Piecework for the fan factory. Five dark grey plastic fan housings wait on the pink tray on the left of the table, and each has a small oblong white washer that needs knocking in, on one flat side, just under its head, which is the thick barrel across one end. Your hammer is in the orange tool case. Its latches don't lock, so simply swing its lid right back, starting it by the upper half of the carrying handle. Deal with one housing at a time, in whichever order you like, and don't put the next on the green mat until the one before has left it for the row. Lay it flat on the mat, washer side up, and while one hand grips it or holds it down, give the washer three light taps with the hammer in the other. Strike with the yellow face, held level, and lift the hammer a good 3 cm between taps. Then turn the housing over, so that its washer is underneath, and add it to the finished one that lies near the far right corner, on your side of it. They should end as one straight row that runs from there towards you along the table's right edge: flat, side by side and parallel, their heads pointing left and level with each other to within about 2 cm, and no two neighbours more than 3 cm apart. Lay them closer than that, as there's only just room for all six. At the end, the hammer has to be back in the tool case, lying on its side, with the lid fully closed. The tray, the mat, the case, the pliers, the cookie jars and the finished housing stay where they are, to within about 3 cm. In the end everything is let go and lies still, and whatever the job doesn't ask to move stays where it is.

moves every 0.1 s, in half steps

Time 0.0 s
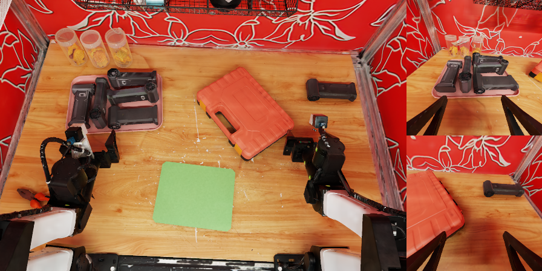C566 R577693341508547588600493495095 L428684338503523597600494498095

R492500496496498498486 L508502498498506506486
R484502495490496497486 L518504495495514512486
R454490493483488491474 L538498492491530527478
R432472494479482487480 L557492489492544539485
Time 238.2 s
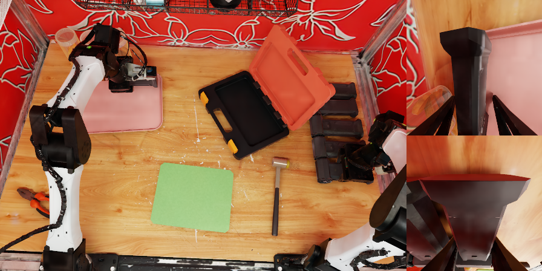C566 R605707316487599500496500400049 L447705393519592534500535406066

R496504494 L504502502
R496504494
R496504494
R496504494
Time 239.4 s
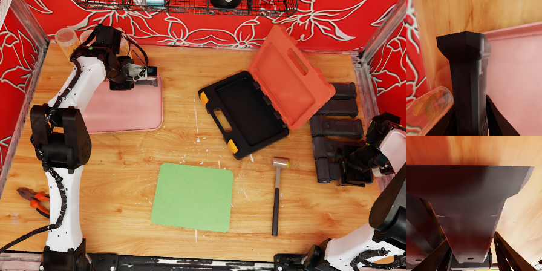C566 R603709314486599498497497400063 L447705394518591536500537407040

R504464500 L499494482
R506448502 L499494482
R506438504 L499494482
R508434506504500496500 L499494482
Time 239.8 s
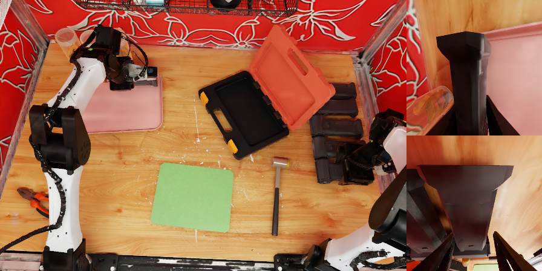C566 R603704314485599497497496400063 L447705394518591537500538407040

R506434506504500496500 L499494482
R506446502 L499494482
R506456502 L499494484
R506468500 L499494488
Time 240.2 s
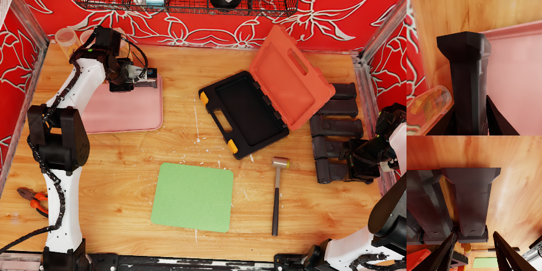C566 R604698315485599497497496400063 L447705392518592536500536407040

R508474502 L500494494
R508478502506500496500 L500494498
R508480506506500494500 L500494502
R508480508506500494500 L500494502
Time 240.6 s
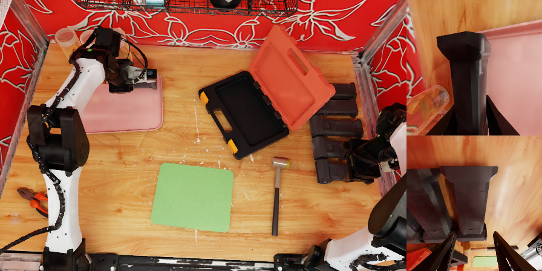C566 R603698314485599496497496400063 L447705391518592534500535406040

R508480506506500494500 L500494504
R510482505506500496500 L502494504
R508488504 L502494506
R504494502 L500494506
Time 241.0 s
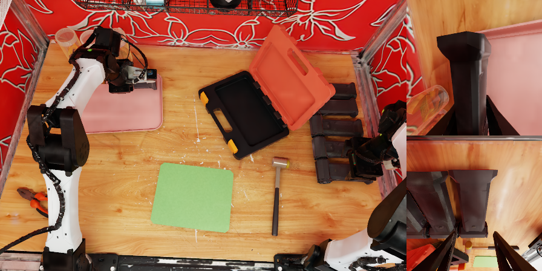C566 R604696315487599499497498400063 L447705391518592534500534406040

L500494506
L500494506
L502494506
L502494506
L500494506
L500494506
L500494506
L502494504
L500494504
L500494504
L500494504
L500494504
L502494504
L500494504
L500496504
hold
